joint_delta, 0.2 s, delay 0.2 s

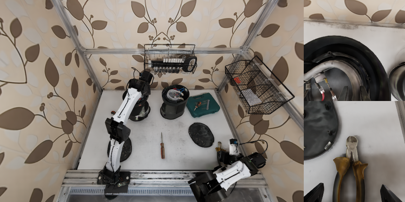R joints -68 38 23 -55 -30 -55, 130 -402 64, 57 -8 -82, -14 -99 0, 77. L joints -25 127 143 -75 -19 -25, 499 138 252, 59 10 -80, 11 -99 -4, 15. Camera -97 55 909, 61 2 -79, 1 -100 -2

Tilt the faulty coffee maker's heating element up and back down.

R500500500500500500501 L501492484509507507511
